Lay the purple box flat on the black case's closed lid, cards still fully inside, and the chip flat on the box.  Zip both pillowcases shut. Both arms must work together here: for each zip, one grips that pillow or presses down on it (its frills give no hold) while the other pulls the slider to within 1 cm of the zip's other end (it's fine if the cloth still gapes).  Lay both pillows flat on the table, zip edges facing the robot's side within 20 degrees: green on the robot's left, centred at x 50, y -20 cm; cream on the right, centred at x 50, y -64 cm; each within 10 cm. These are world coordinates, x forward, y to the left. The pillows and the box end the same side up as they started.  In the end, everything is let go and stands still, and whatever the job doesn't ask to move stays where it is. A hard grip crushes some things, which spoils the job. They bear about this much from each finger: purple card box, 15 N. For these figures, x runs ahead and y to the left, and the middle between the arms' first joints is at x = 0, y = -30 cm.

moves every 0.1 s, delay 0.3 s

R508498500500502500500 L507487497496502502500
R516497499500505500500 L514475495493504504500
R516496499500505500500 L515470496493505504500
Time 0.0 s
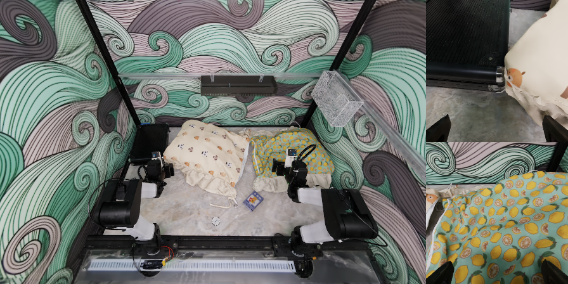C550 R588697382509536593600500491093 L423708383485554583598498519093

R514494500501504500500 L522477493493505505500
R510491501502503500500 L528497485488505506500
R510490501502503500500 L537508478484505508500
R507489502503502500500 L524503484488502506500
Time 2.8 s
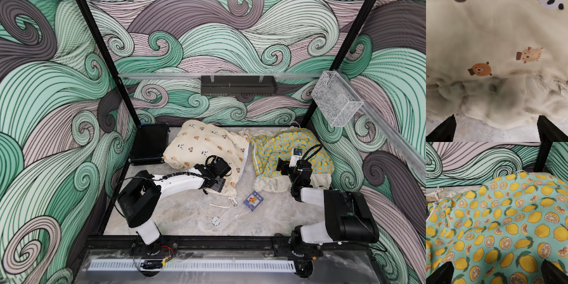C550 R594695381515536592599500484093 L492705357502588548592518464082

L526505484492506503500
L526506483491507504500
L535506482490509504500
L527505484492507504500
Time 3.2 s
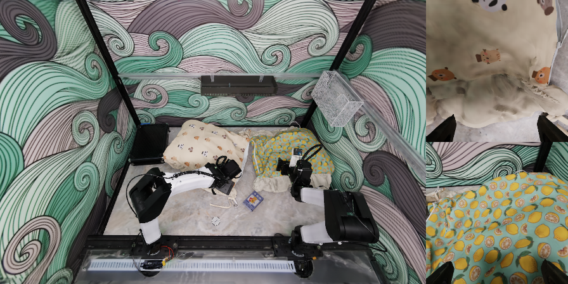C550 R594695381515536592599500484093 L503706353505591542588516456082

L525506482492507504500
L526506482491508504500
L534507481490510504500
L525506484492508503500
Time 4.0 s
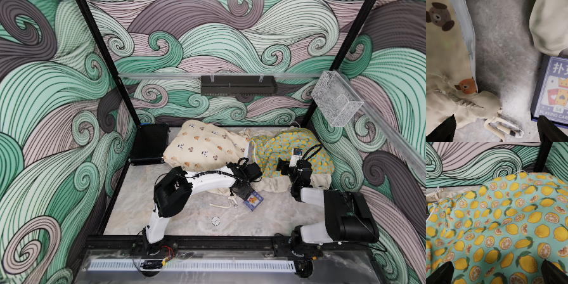C550 R594695381515536592599500484093 L524708345510595528580509441082

L517508483493508504500
L512507486494507504500
L511506488495506504500
L510506490495506504500
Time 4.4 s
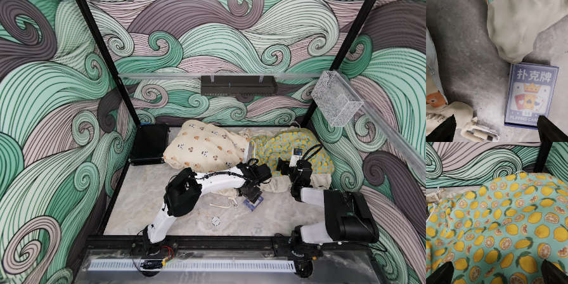C550 R594695381515536592599500484093 L535708341513597521575505434082

L507506490496505504500
L504507491496505504500
L503507491497504504500
L505506492497504504500
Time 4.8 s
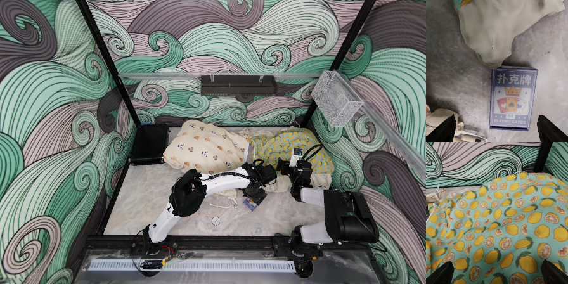C550 R594695381515535592599500484093 L540709338514598517572502430082

L506506492497504504500
L503506493497504504500
L499506494498503504500
L496506495498502504500
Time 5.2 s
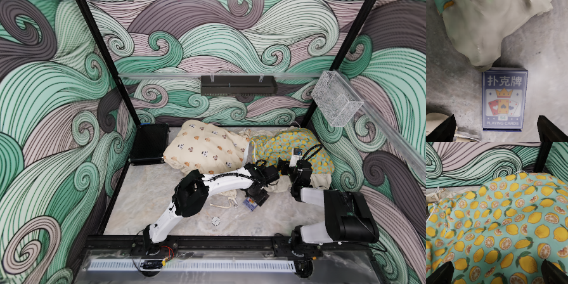C550 R594695381515535592599500484093 L542709337515598515570500428082

L496506496498502504500
L496506496499501504500
L496506497499501504500
L497505497499501503500
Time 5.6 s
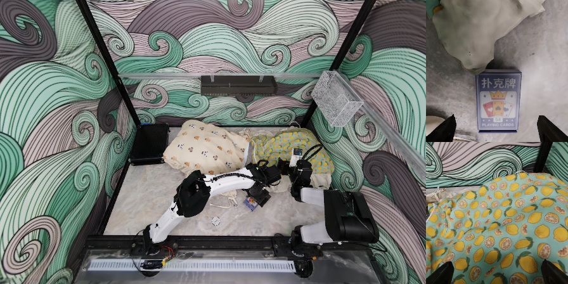C550 R594695381515535592599500484093 L544709336515598513569500427082

L498503498
hold
hold
hold
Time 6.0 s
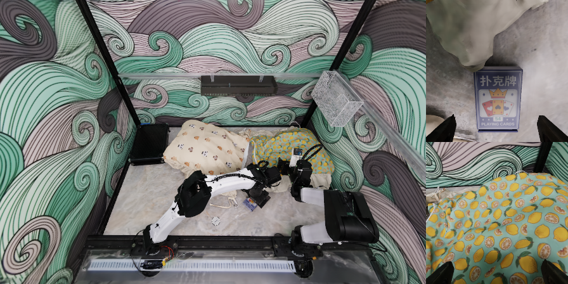C550 R594695381515535592599500484093 L543710336512598512568501427082

hold
hold
L501513500500499500495
L502525499500499500495
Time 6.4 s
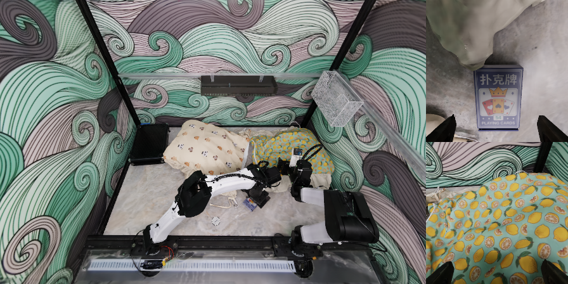C550 R594695381515535592599500484093 L542710335512599512568501426082

L501537499500499500495
L499545499500498501495
L500533500500498500495
L503517502501498498495
L504505503501498497495
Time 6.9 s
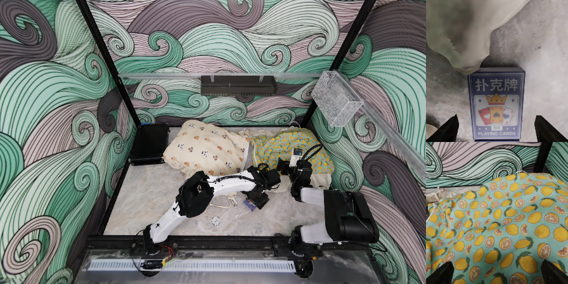C550 R594695381515535592599500484093 L542716335511599512567501426076

L502503503501498498495
L499504501501498499495
L498504501501498500495
L498503501500498500495
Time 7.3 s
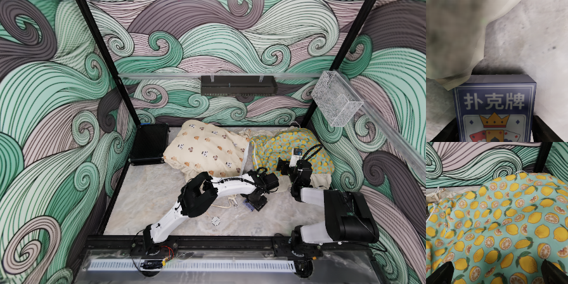C550 R594695381515535592599500484093 L543722335511599512567501426069

L498503500500499500495
L498503499500499500495
L498503499499500500495
L497503499499500501495
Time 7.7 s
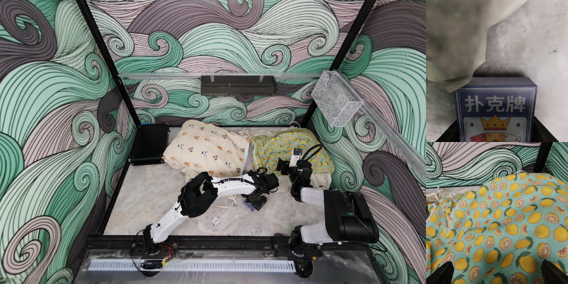C550 R594695381515535592599500484093 L543722335512598513568501427062

L498503498
L498503498
L498503498
L498503499499500501508
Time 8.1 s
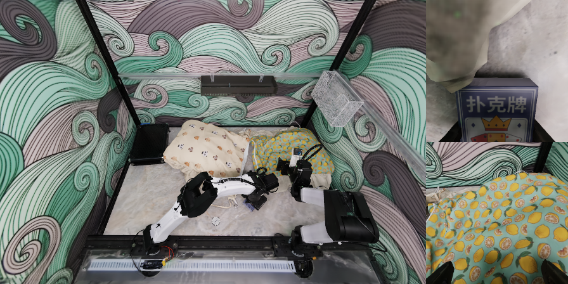C550 R594695381515535592599500484093 L543722335512598513569501427059

L498503499
L497479499
L497454499
L499455500
L503460502
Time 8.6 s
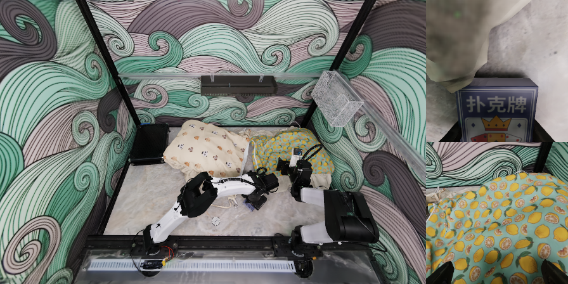C550 R594695381515535592599500484093 L543722335512598513569501427059

L503472502501500497500
L501478502
L504477503502500496500
L506477504503500495500
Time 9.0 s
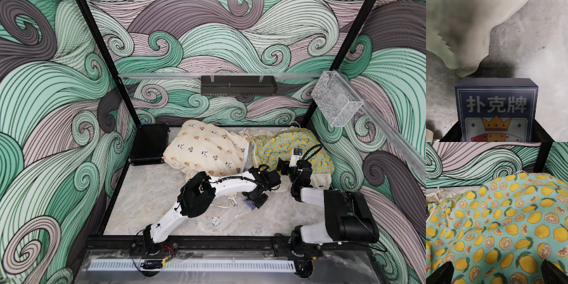C550 R594695381515535592599500484093 L542716335509599511568502427059

L508477504503500495500
L507479504503500495500
L506482504503500496500
L502489503502500497500
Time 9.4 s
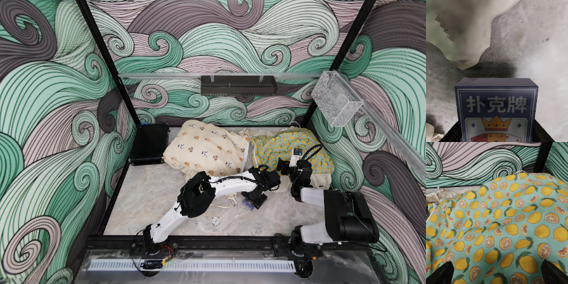C550 R594695381515535592599500484093 L541716334508599510568502427059

L501496502
L499502501
L499505501
L499505501
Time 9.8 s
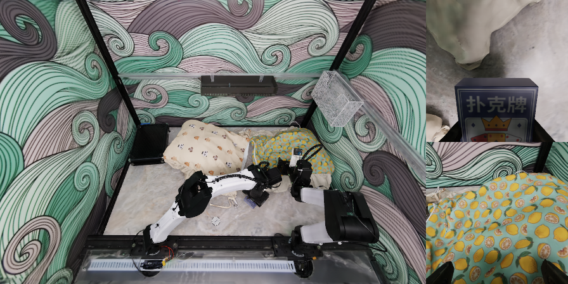C550 R594695381515535592599500484093 L543710335512599512568500427059

L499505501
L499505500
L499505500
L499504500
L499503500
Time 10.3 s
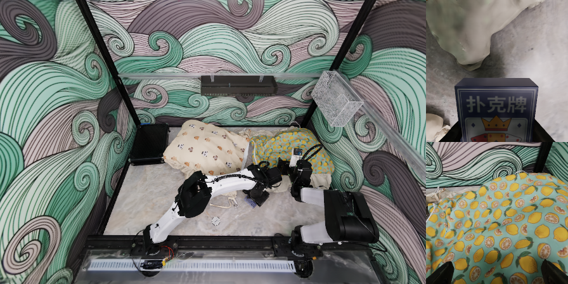C550 R594695381515535592599500484093 L543710335513598512568500427059

L500502499
L499503499
L500502500
L499502500
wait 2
L487496506499498501500
L475490513499495501500
L465484517499493501500
L473478517500494499500
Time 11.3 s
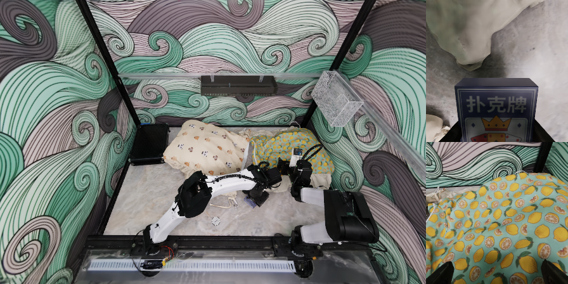C550 R594695381515535592599500484093 L543711335512598512568501427059

L475473517501494497500
L472475515500494498500
L464478515499493499500
L473482511500495499500
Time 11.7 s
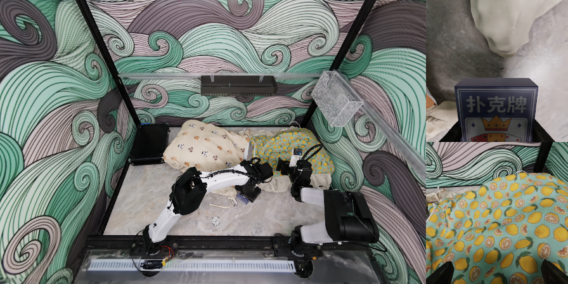C550 R594695381515535592599500484093 L534709340509599512573502432059

L471481513500495499500
L470480513499495500500
L464479515499494500500
L472481510499496500500
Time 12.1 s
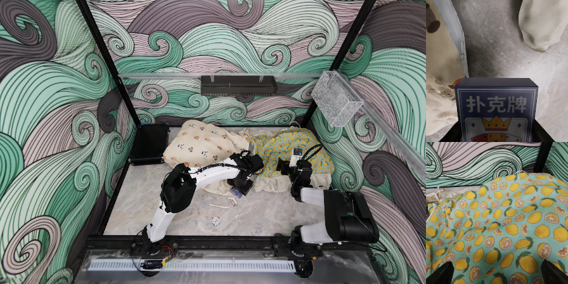C550 R594695381515535592599500484093 L525704346509599513579501438059

L469483511499495500500
L468485511498495500500
L461485513498494500500
L470487509498496500500
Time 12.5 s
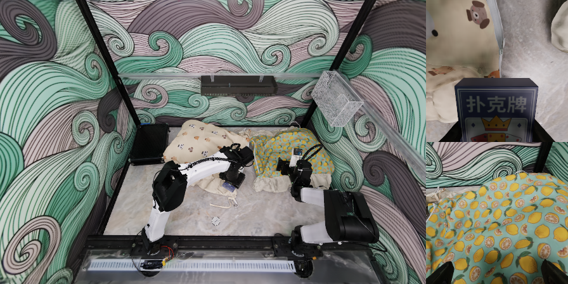C550 R594695381515535592599500484093 L516700351508599514583501444059

L469486510499496499500
L469487510498496499500
L463487512498495500500
L472488509498496499500
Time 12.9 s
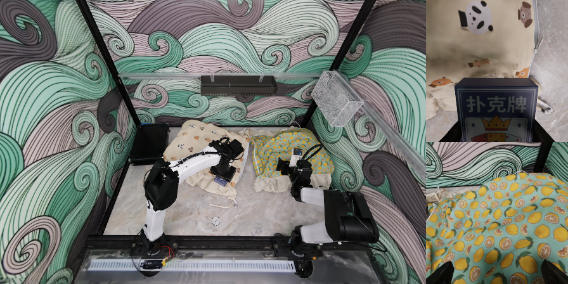C550 R594695381515535592599500484093 L506696357506599514587502451059

L471489509498496499500
L469489509498496499500
L464489511498495499500
L471490508498497499500
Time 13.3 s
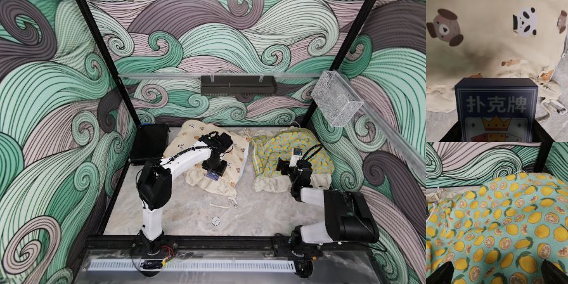C550 R594695381515536592599500484093 L496694363505599515591502458059

L471489508499496499500
L470489508498497499500
L465488511498495499500
L472489508499497499500
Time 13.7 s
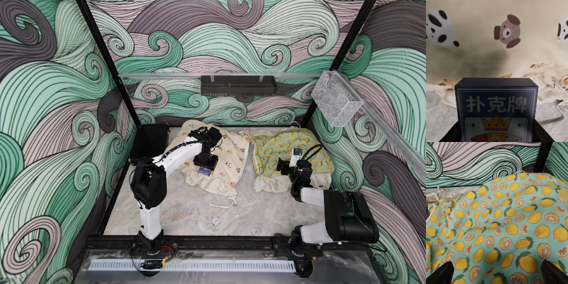C550 R594695381515536592599500484093 L485692368503599515593502465059

L472488511500496498500
L473485512500497498500
L468484516501495498500
L475484513501496498500
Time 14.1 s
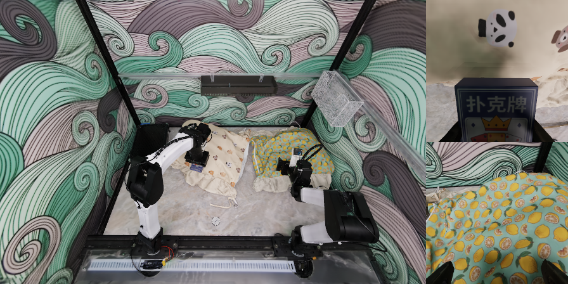C550 R594695381515536592599500484093 L475691373501599513596503471059

L474486514501496498500
L473488514500497498500
L468488518500496498500
L476492514499497498500
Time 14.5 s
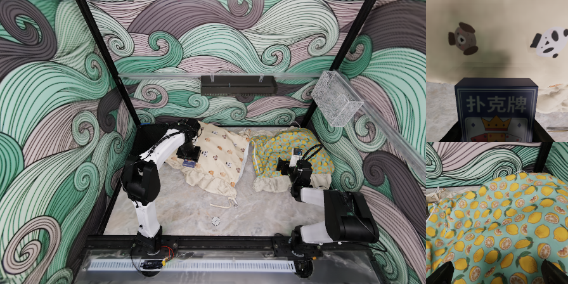C550 R594695381515536592599500484093 L465689378501599514598503478059

L475497514498496498500
L474501514497496499500
L469500518497495498500
L476499514498497498500
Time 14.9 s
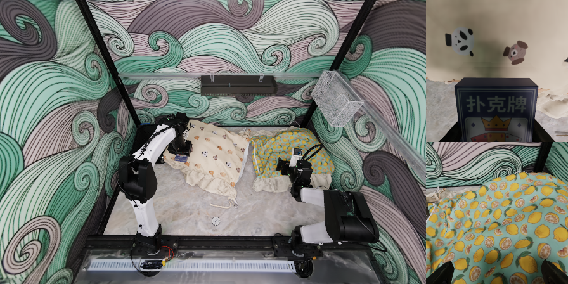C550 R594695381515536592599500484093 L454685384500599517599503485059

L474499514498496498500
L474500514498497498500
L469501520499495498500
L476502515499497498500
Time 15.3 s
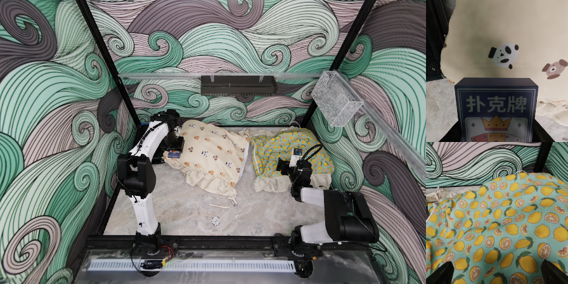C550 R594695381515536592599500484093 L444685389499599516600503492059

L474505514498496498500
L474507515498496498500
L470508519499495498500
L467516520499494498500
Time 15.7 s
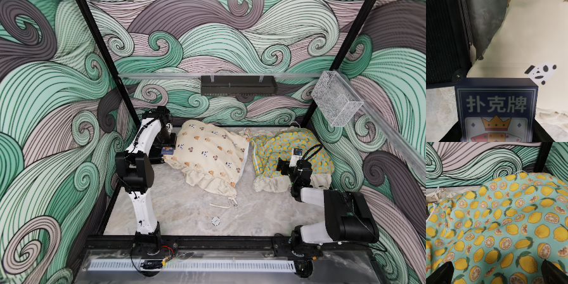C550 R594695381515536592599500484093 L435684394498599517600502499059

L466521518499494498500
L468524519499494498500
L480517517500497498500
L480517520502496498500
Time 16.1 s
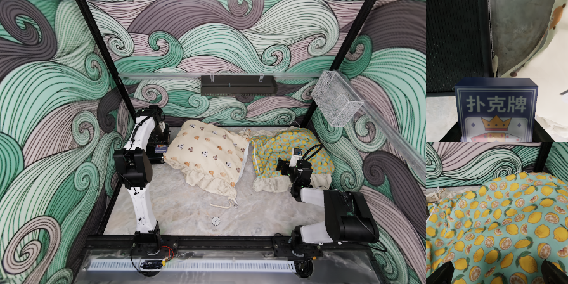C550 R594695381515536592599500484093 L424687400496599516600503507059

L478519521503495498500
L472523524503494498500
L478520520502495498500
L476521520502495498500
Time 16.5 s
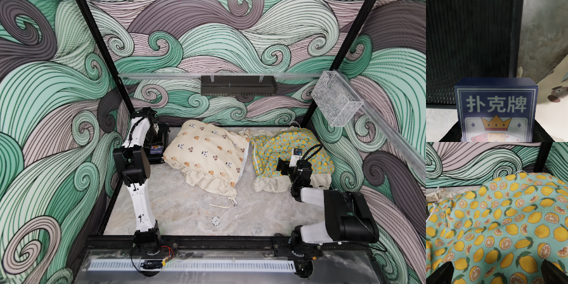C550 R594695381515536592599500484093 L416693403495599514599503513059

L476521520502494498500
L478518520503495498500
L487517515502497498500
L494514508501498498500
